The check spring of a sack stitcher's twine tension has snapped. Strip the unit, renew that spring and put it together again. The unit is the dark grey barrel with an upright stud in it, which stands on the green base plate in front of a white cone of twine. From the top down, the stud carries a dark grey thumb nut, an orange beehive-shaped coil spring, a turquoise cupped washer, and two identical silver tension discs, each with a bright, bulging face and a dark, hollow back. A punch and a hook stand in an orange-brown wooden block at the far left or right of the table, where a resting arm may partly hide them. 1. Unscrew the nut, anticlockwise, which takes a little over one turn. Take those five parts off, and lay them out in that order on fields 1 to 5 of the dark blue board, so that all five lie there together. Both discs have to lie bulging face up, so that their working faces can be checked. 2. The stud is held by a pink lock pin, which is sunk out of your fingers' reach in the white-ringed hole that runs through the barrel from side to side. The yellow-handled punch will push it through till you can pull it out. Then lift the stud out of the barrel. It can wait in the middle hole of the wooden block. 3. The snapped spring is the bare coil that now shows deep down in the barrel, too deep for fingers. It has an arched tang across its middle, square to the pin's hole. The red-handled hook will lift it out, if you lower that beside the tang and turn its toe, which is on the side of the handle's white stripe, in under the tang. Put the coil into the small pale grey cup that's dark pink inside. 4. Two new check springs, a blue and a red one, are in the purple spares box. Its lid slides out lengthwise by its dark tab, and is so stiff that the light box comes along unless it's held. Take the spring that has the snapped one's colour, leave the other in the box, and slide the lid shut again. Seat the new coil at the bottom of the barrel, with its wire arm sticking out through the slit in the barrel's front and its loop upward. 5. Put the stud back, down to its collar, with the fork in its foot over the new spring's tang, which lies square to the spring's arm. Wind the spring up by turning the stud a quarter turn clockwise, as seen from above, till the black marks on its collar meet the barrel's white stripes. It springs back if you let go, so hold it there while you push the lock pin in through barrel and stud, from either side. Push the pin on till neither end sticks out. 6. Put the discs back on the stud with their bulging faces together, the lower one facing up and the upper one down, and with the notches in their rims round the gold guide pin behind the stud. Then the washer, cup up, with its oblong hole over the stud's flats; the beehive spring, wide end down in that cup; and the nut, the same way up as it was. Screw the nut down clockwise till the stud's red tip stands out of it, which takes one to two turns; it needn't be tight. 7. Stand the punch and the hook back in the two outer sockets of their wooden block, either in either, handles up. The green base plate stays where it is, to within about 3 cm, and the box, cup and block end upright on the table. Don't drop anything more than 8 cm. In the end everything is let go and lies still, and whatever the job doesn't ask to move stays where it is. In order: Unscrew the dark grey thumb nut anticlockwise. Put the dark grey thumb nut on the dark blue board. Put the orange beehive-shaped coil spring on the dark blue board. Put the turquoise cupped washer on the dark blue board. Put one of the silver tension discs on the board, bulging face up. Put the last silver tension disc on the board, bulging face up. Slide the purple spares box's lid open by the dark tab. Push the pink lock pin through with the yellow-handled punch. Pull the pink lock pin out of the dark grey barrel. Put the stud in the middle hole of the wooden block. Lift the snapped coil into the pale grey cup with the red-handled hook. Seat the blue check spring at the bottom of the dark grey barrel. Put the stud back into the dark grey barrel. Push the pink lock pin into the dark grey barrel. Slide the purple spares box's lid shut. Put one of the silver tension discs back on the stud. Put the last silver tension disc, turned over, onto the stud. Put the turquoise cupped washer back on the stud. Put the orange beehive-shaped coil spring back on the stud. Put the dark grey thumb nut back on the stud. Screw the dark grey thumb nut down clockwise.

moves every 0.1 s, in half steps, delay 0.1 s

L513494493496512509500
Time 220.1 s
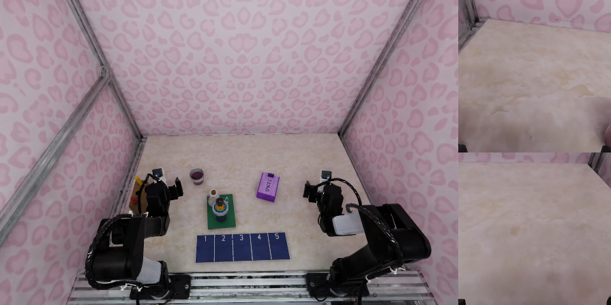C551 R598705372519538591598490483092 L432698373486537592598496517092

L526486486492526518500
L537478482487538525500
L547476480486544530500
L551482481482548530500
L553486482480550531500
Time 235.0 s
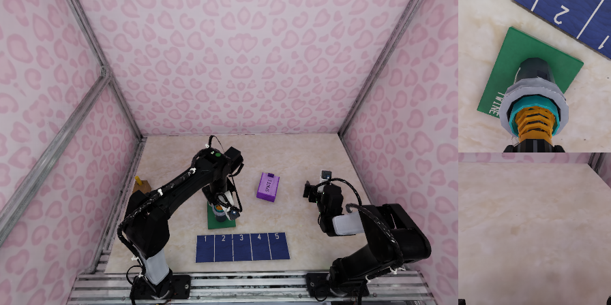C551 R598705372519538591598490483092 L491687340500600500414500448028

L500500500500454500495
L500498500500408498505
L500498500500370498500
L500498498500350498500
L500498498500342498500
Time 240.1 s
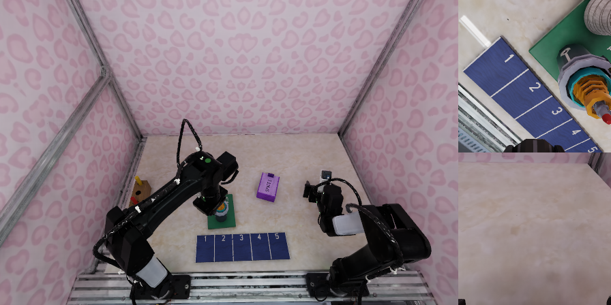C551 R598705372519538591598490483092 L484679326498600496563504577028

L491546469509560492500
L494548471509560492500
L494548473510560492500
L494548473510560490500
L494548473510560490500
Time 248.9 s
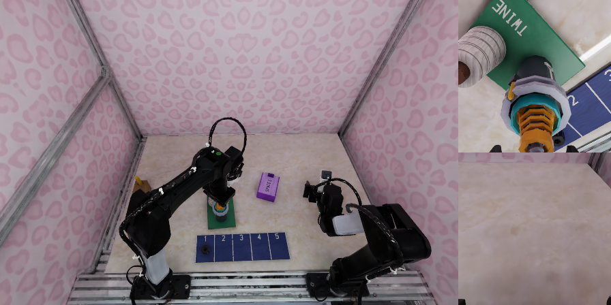C551 R598705372519538591598490483092 L491687340499600498577500436045

L503512495
L501516494
L499512496502500498500
L502502498
L503498497
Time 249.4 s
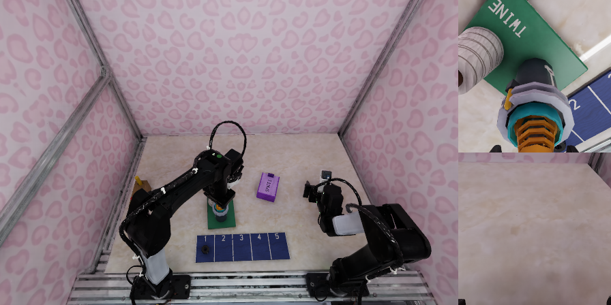C551 R598705372519538591598490483092 L491690340499600498577500436045

L503498497
L503498497
L503498495
L501498496
L501496496
L500494500
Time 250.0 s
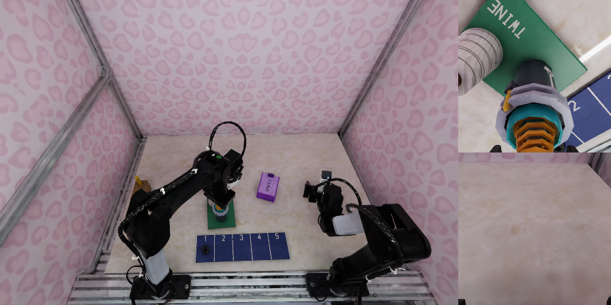C551 R598705372519538591598490483092 L491690340499600498577499436045

hold
hold
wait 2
L500502498500500502495
L500502500500500500495
L500502500500500500492
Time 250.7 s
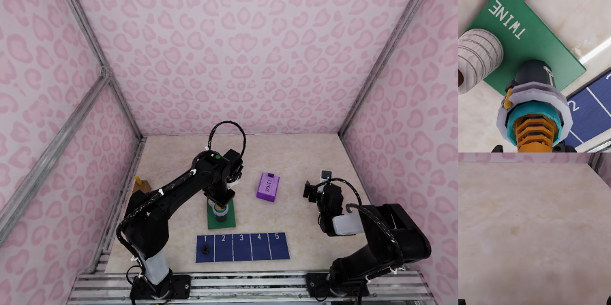C551 R598705372519538591598490483092 L491690340500600499577500436041

L500500500500500500492
L500500500500500500492
L500500500500500500492
L500500500500500500492
L500500500500500500492
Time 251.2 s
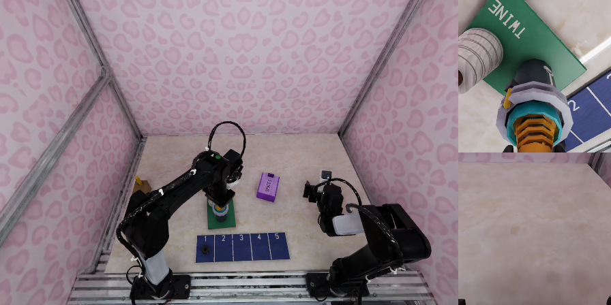C551 R598705372519538591598490483092 L491690340500600499577499436026

L500500500500500500492
L500500500500500500492
L500500500500500500495
L500500500500500500495
L500486498500500502506
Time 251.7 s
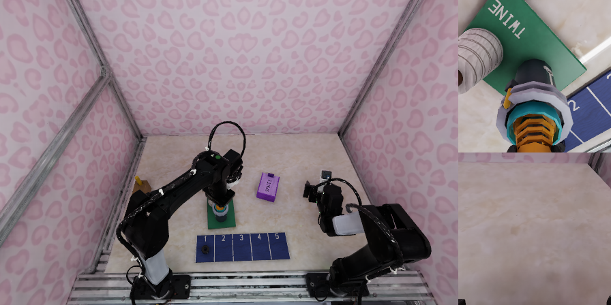C551 R598705372519538591598490483092 L491690340500600499577499436024

L497470497
L497460497
L498452498
L497450497
L494448493
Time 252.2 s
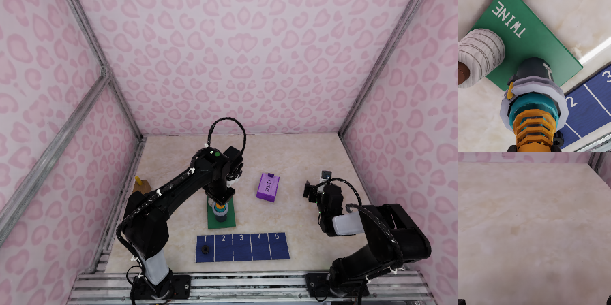C551 R598705372519538591598490483092 L491685340500600500577500436024

L495448495
L495448495
L496446489500498500500
L496450482502498500500
L500472451500496500500
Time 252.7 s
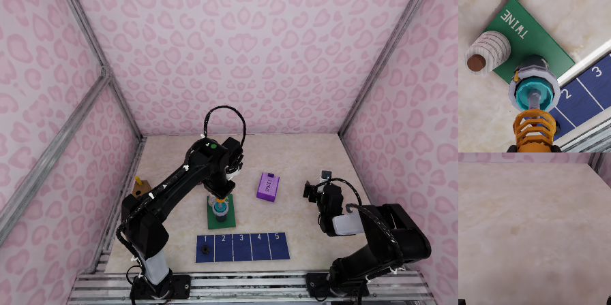C551 R598705372519538591598490483092 L492675340502600502577500436024

L502482426502494498500
L501490430502492498500
L501520447500490500500
L504552462498488502500
L506578464497490505500
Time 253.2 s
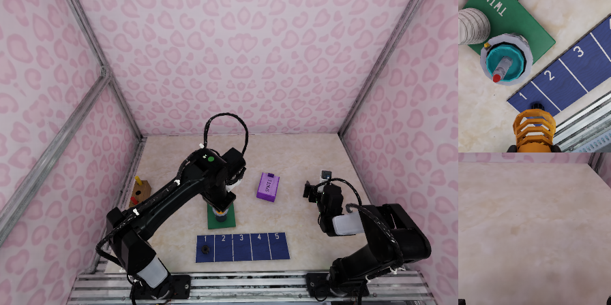C551 R598705372519538591598490483092 L491675326502600502578499437024

L511558477500492500500
L517550482505492497500
L517552482507490494500
L514568470503492497500
L514554479504492499500
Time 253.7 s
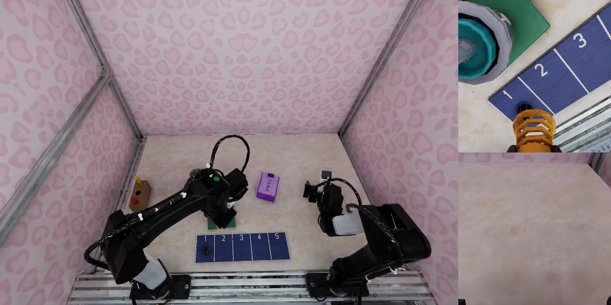C551 R598705372519538591598490483092 L492689318500600499579499439024

L517554482503492497500
L518558480505490497500
L514570470504492499500
L512550481502492500500
L516544488503492497500
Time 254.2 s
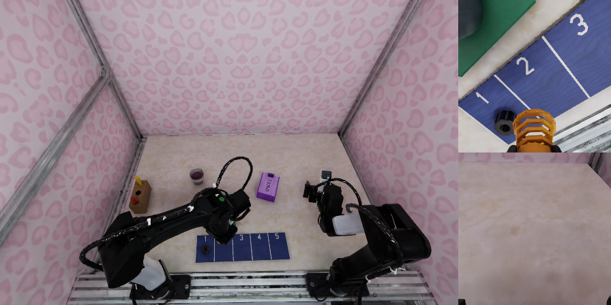C551 R598705372519538591598490483092 L492700311498600498580500440024

L516542490503492497500
L511548485502492500500
L510538488502494500500
L510534498502494500500
L509532504
